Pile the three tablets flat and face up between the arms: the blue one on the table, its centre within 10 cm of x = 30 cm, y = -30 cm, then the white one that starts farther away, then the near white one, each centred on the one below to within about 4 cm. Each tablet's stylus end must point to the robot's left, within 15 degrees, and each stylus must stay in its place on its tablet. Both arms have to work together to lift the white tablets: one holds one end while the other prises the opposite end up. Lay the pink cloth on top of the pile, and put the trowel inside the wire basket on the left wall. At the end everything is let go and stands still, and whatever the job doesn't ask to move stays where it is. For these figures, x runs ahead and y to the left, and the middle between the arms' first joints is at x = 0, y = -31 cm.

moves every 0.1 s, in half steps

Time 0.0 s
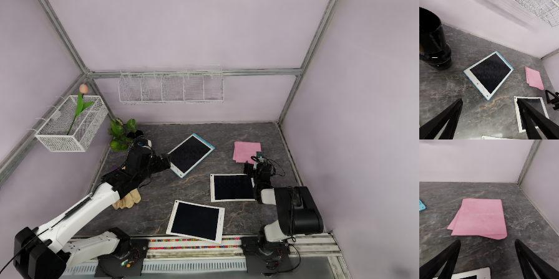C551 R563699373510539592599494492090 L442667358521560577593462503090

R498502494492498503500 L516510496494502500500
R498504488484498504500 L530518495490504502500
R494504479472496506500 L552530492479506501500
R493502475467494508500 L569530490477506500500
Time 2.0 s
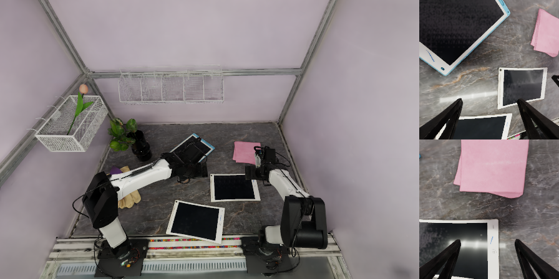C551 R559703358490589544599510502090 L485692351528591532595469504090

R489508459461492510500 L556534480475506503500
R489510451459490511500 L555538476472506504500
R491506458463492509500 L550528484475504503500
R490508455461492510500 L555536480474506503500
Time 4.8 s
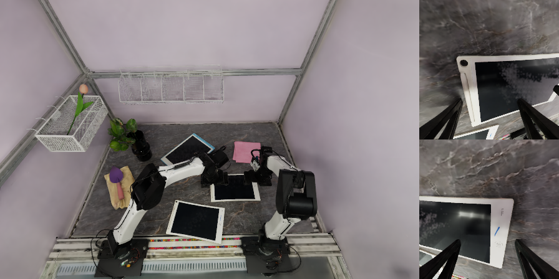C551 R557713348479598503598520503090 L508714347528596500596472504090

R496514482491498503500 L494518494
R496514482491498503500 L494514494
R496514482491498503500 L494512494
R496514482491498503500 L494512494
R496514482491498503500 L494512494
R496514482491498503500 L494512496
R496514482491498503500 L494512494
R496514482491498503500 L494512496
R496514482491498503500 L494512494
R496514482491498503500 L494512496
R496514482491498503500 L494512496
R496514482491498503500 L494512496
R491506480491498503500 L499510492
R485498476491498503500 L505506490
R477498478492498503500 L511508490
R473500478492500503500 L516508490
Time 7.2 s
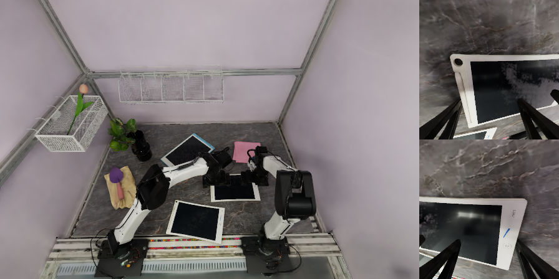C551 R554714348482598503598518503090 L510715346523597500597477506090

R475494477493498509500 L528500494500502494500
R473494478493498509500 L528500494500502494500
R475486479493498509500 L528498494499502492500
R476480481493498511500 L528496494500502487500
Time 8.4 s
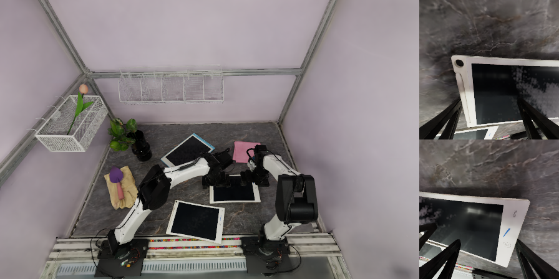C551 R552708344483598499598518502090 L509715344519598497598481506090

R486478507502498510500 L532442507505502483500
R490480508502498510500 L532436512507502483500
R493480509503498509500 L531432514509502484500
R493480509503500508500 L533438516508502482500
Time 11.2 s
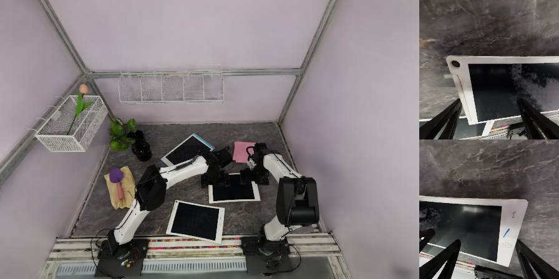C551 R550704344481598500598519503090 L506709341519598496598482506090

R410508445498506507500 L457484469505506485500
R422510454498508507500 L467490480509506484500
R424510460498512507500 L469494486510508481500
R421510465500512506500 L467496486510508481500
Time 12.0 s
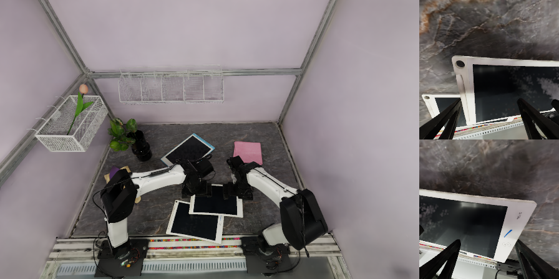C551 R528705324483598493598517501090 L484707328518598495598482502090

R419504489513514508500 L467500480507506483500
R415502495516516509500 L463502479505506483500
R417500505520514510500 L462506478503506486500
R410502511523516511500 L456510471502506489500
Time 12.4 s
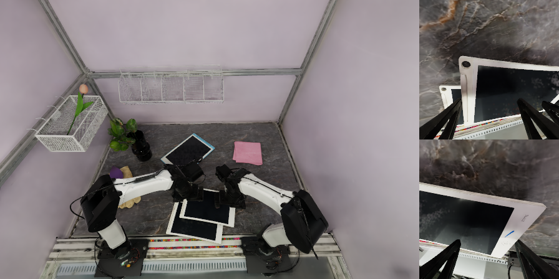C551 R519706315485598489599515499090 L476706324521598498598479499090

R405504515524518513500 L449514465500508489500
R406506521526518514500 L449518465497506492500
R400508523528518513500 L444520463495506493500
R396510525528520513500 L438524457494506496500
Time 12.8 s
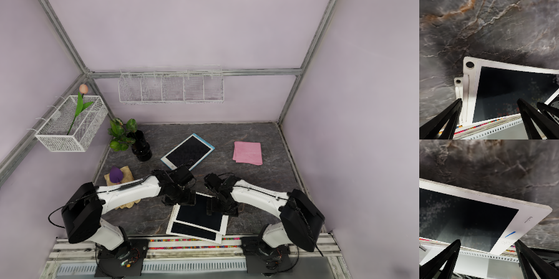C551 R512706308486598488599514497090 L469706320524597500597476497090

R398508530530518513500 L439526454492506496500
R400506541531518514500 L439530454491506499500
R403506548533520516500 L439536456490506502500
R417508558536518517500 L452542462489504504500
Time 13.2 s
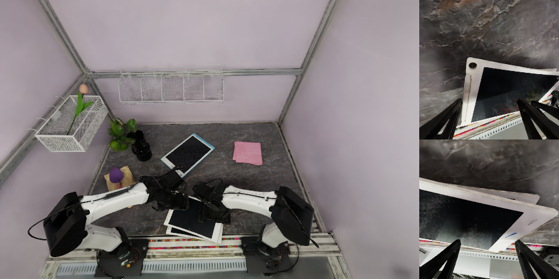C551 R503709300488598486599511495090 L461707316528596502596472494090

R431510568537516519500 L465544468488504507500
R447506577537514519500 L474540475488504507500
R452508579537512519500 L475538477487502505500
R458508577537510519500 L471538479487502505500
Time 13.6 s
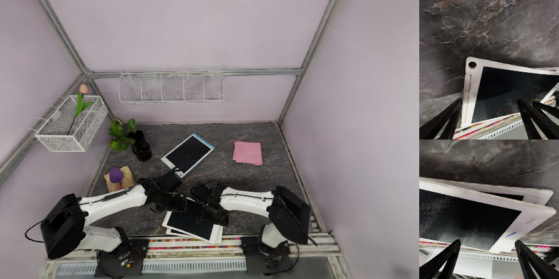C551 R501710299487598486599512493090 L459709315528596502596472493090

R461508576536510517500 L468536477486500507500
R473506573535510515500 L461532476486502507500
R485504571535508515500 L453530475486502507500
R493500569535508513500 L445528471484502508500
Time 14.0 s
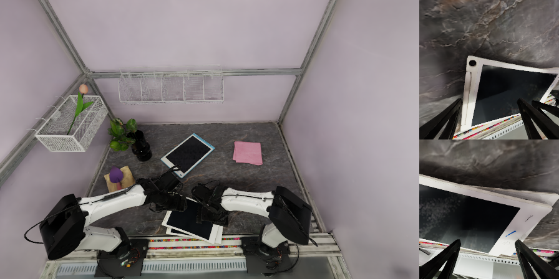C551 R501711300484598487599515492090 L459709316531595503595469492090

R503496567536508510500 L438526469484502510500
R505486562534506505500 L437518467484500514500
R510482558530506502500 L438510463483500519500
R512472555528506496500 L438500463483500523500
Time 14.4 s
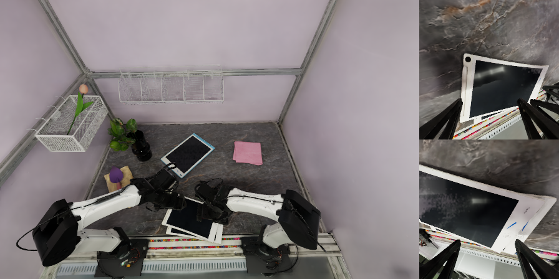C551 R500708301476596490597524493090 L459705317537593503592463490090

R515464554527508492500 L434492464482498528500
R517474551526508489500 L435502466480498528500
R522490549525510487500 L434518464481498530500
R526506548524510485500 L431536461479498531500
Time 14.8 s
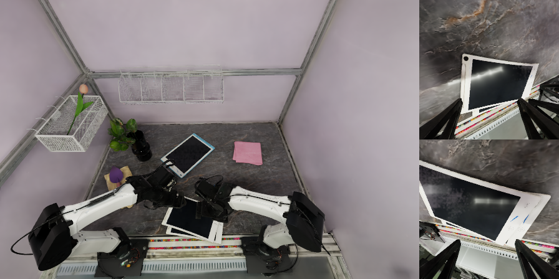C551 R499702302473596491596526493090 L459700317539592504592462489090

R526512548524510485500 L431540461479496531500
R522510549525510487500 L434540464481496530500
R520510550525510487500 L435538466481496530500
R519510546525508487500 L439536467482498528500
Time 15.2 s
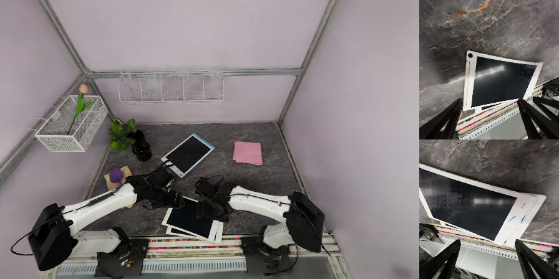C551 R499702303474596492596525493090 L457700316537593502593463491090

R518510543523506487500 L448534468484498525500
R514508538520506491500 L460528472486500520500
R511508530516504492500 L475518479490500514500
R508506523514502493500 L487510488495500508500
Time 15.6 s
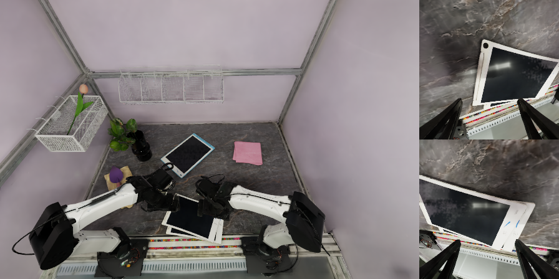C551 R501703306477597498597523492090 L451704313527596497596473493090

R507506514511502494500 L494504494
R505504509507500495500
R503504503
R502504499
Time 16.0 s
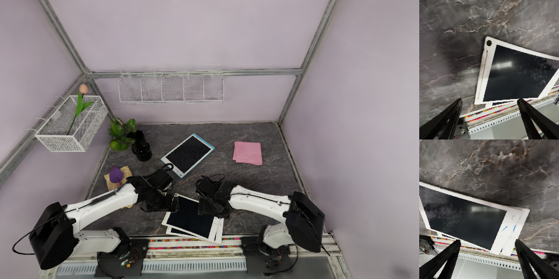C551 R502703308479598503597521492090 L450705312526597496596474493090

R501502497
hold
hold
R501502496
R501502496
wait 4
R494502519502504499500 L497500527504500499500
R488502543508508499500 L491500552510502498500
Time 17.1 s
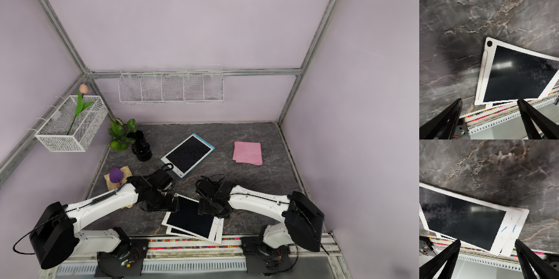C551 R502704308481598503598519491090 L450705313525597496596474494090

R479500565513510500495 L486498579516504498500
R469490586520514501495 L489492598523508498500
R465484596525514504500 L493484609529512498500
R470484577522510503500 L498482588526512497500
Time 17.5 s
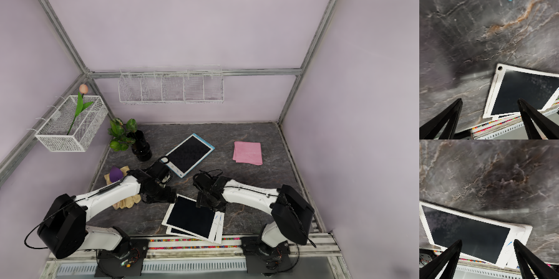C551 R499706318482598509597519486086 L447707325525597502597475493090

R474486575522510501500 L495482587526512497500
R474486580523510500500 L491484593526512497500
R472488593525514499500 L488484608527510499500
R477488577522512501500 L493484592525510499500
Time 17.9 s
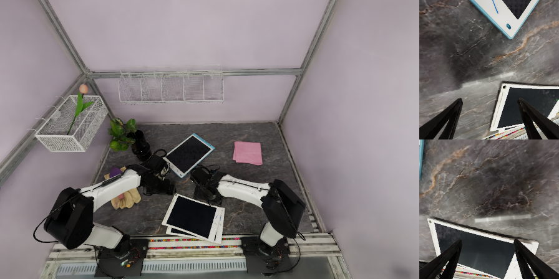C551 R496706327484597517597519483086 L444707336525596509596476489090

R477486578522512501494 L495482591527512499500
R475484584523512500494 L492482594527512499500
R471484596525514499500 L487482611530510500500
R477486578522512501500 L491482593525508499500
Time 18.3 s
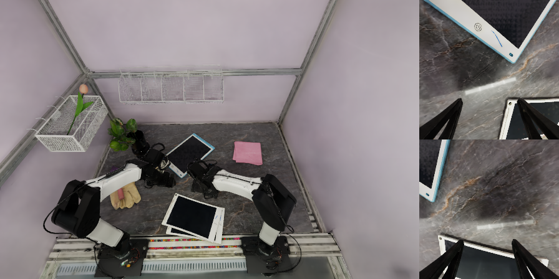C551 R492706337486596525596519480080 L442708348525595516596477484090

R479486578522512501500 L494480594527510499500
R479486582523514500500 L491480597527510499500
R473486597525516499500 L488480613530510500500
R478486580522514501500 L492480594527508499500
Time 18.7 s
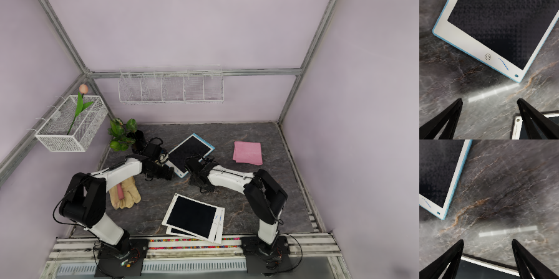C551 R489707347489594533595520476080 L439708359525594523596479480090

R480484580523514500493 L492480594527508499500
R479484584523516500493 L491480599528510501500
R475484596525518499500 L487480615530508500500
R482486581522516501500 L491478597527508499500
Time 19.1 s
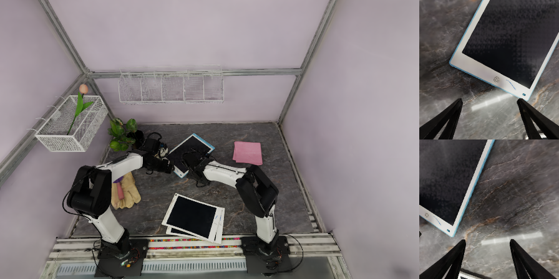C551 R486707357491591540594521474074 L437709371525592531596482477090

R483486583523516498500 L499482592523508498500
R480484590525518499500 L506484592521508499500
R474484599527520499500 L509488597518506498500
R478486604527522499494 L511492596516504496500
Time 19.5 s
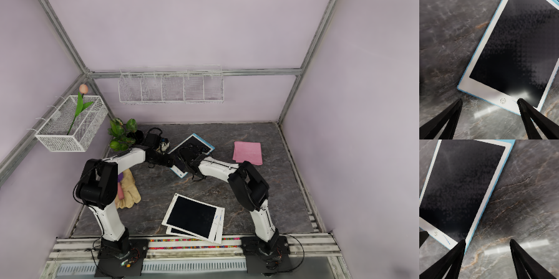C551 R482708368495587548593521471072 L437710382525590535595484474090

R482486598527522499494 L513494589512504498500
R485484593525520499500 L515492582511504496500
R491484574522518501500 L512492564509504497500
R498494552517514500500 L508492540508504497500
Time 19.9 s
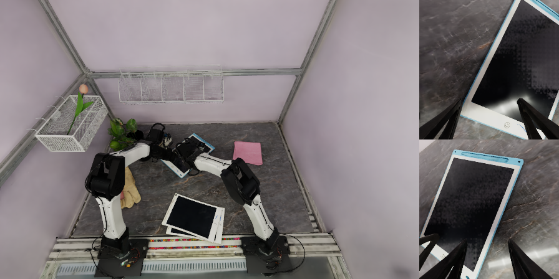C551 R479708378499583556592523467068 L439712392525589537595484473090

R502504533513510502500 L503494526506504498500
R501512525509508501500 L503500520506504498500
R501518521509508501500 L503504520506504498500
R504522518506508500500 L503504520508502497500
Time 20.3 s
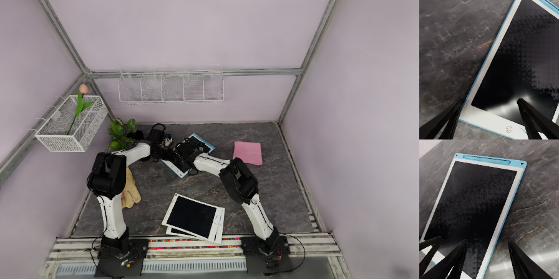C551 R478710380499582558591524467068 L439713392525590536595485473090

R505522515506508500500 L503504520508502497500
R507520514506508500500 L502510518506502498500
R507520512506508500500 L501514515506502498500
R507522512506508500500 L502518512
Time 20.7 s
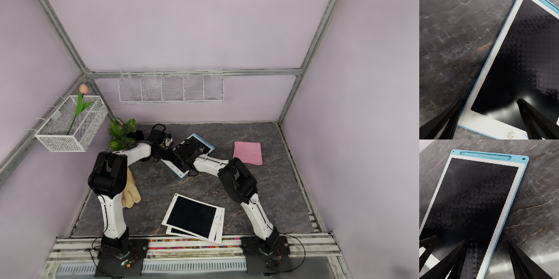C551 R478713380500582558591524466068 L439714393525589538595485473090

R507516512504508501500 L502512512
R507512512504506501500 L502510510
R507508512504506501500 L500510506
R506508511504506501500 L500510506
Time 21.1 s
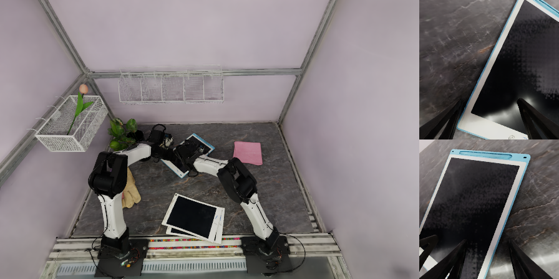C551 R478714381499581559591525466068 L439715394525588539595485473090

R508508510504506499500 L499510504
R508510510504506499500 L499510504
R509510507502506499500 L501510502
R508510505 L500508500
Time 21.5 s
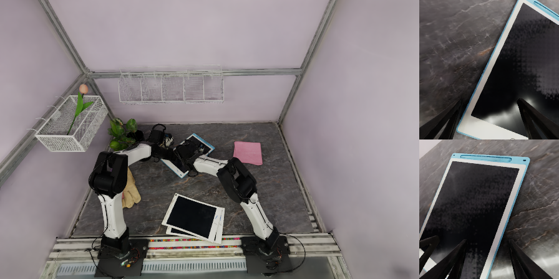C551 R478713382500580560590526466068 L439715395526588540595485472090

R507510502 L499508498
R506510498 L499508496
R505510496 L498508494
R504510494 L498508494
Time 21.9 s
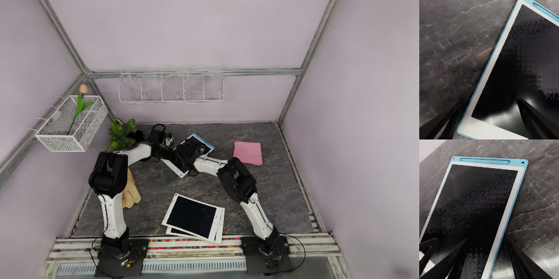C551 R479713382500579561590527465068 L439715395526587541595485471090

R502510495 L498508494
R502510495 L498508494
R502510495 L498508494
R502510495 L498508494
R502508495 L498508494
R503508497 L498508494
R501508497 L498508494
R501508497 L498508494
R501506497 L498508494
R501508497 L498508494
R501506497 L498508494
R501508497 L498508494
R501506497 L498508494
R501506497 L498508494
R501508497 L498508494
R495500504 L504502492
R489492510 L509496490
R485492512 L516496486
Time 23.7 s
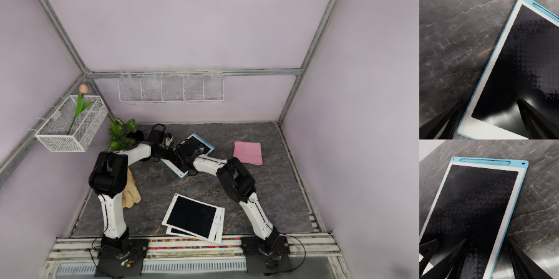C551 R478714383502579561590526464068 L439715395527587541594485471090

R481494513 L520496480
R491492512499490503500 L521496471493494498500
R502492512501482502500 L524496461489490498500
R514490516501470502500 L535494443483484493500
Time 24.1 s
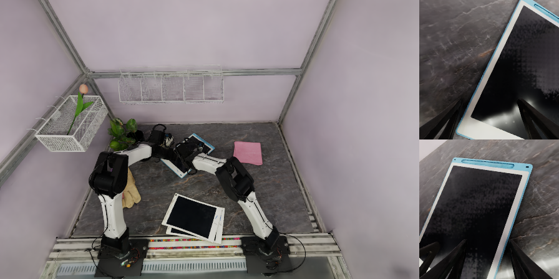C551 R478714385501579561591524466068 L440715395525587542595485474090

R526490520503460501500 L545490424477480489500
R529488521503454501500 L552490413474476488495
R527486522503448501500 L556488407474474486495
R516486520503444501500 L556488409473472484500
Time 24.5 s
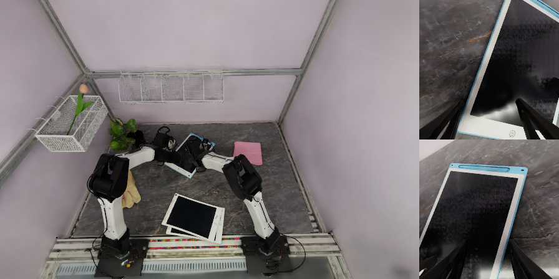C551 R485714389493578562595524480067 L445714389525589539597481482086

R508486516503442501500 L559488411473470484500
R503486514505442502500 L560488414473470484500
R501486508505442502500 L562488414472470482500
R500500500500500500500 L500500500500500500500
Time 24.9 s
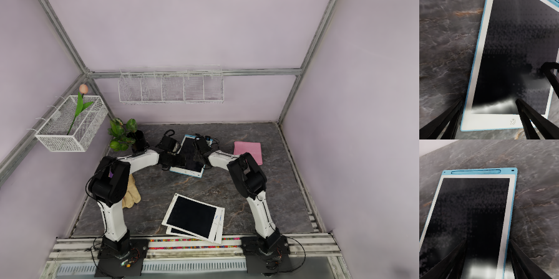C551 R490714394484578560597523497067 L453714380525590535597475497086

R500500500500500500500 L500500500500500500500
R497500497500510500500
R497500497
R496498495
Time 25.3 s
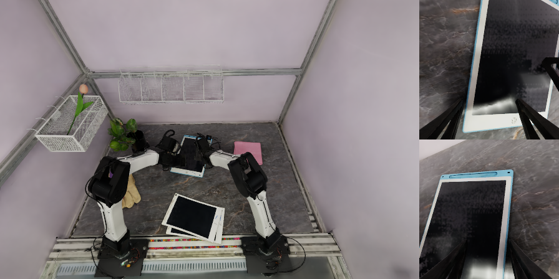C551 R490714394484577561597524495067 L453714380526590535596474496085

R496500495
R492498495 L506500500
R488496496 L508500499
R486496497 L510500498
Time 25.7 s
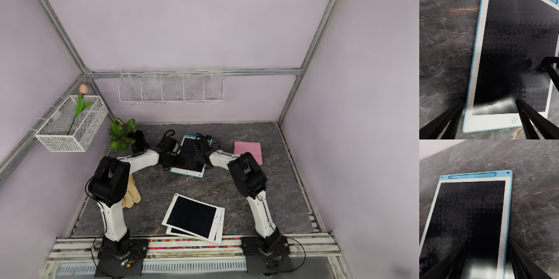C551 R490714395485578561597523494067 L453714380526590535597474496085

R484496497 L512500498
R487494500498490501500 L520498491497494499500
R491494505500480500500 L531496485494490496500
R495490510501468502500 L545496473490484491495
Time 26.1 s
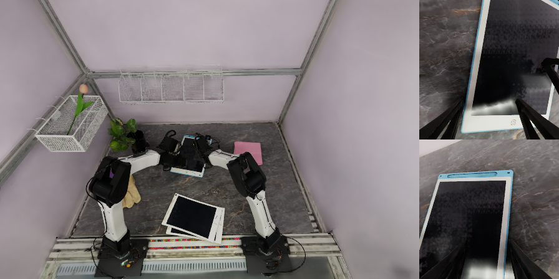C551 R490714395486578561598521496067 L454714380523590536597476499084

R495486517501456504500 L558494460486480486495
R496486518502450506500 L570492451483478483500
R491484516504444505500 L576490445482476479500
R483484512506442504500 L580488444480476480500
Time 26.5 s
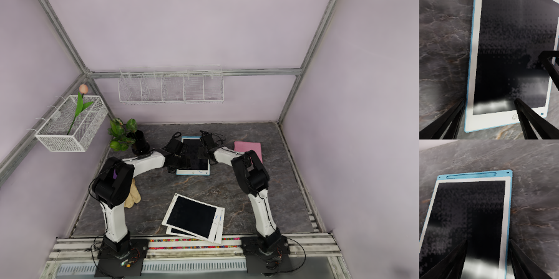C551 R494714399475579557597522512067 L461714376523591536596472510081

R475484507506440506500 L580486444479474478500
R467484503506440506500 L585486446478474476500
R463484498507438508500 L585484452480474475500
R459484493505438509500 L585482459485474476495
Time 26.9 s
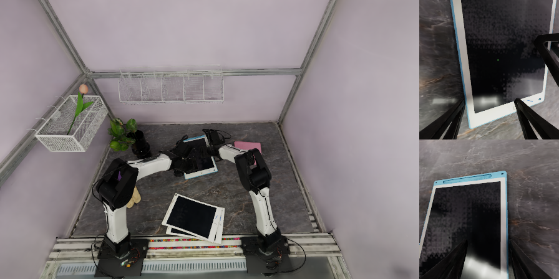C551 R495714402464578552593522531067 L470713370524591532592468521081

R459486487505438507500 L586482462485474476495
R456486480505438507500 L588478468489472474500
R456486471503436508500 L588476472490472474500
R454484466502436510500 L587476475492472473500
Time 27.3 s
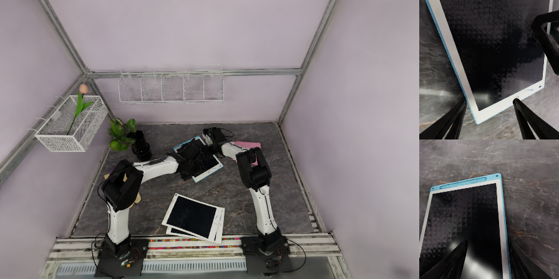C551 R494714404452576543582521553067 L480713364527592530586463536076

R452484462502434510500 L586476479494474472500
R451484454500436511500 L583476483494472472500
R452484449500436511500 L582476485496472472500
R451484441498436511500 L581476488499472473495
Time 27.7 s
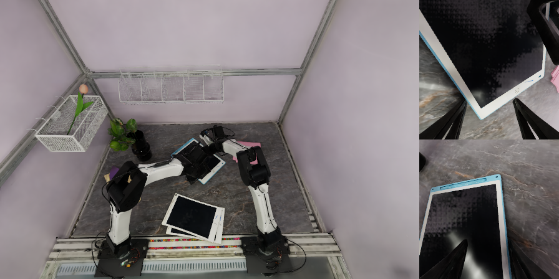C551 R492714403443575532567521571067 L487713361529591529580460545075

R500500500500500500500 L500500500500500500495
R500500500500500500500 L500500500500500500500
L481500507501506502500
R500500494 L483498506
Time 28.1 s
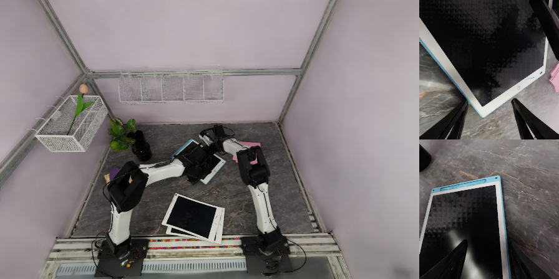C551 R491714404441574531565521573067 L489713360531591528579459546071

R498500494 L482500504
R498500494 L482500504
R498500494 L482500504504500505500
R498500494 L483500506504500505500
R493496488496498501500 L486498509504500505500
R489494481493498505500 L490496512504500505500
R485492476493500505500 L493490517504500505500
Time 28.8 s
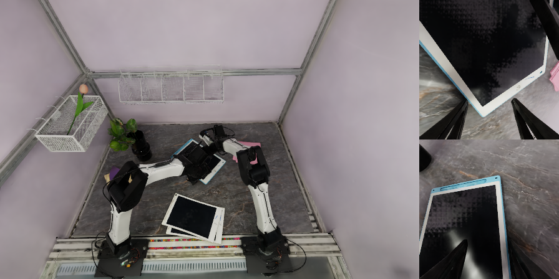C551 R491714404441574531565521573067 L489713360532591527579459546071

R481490471494500502500 L497486522504500505500
R481488471494500502500 L497480522504500505500
R483484472492498503500 L497472520505500502500
R481484471492490503500 L507472519508494497500
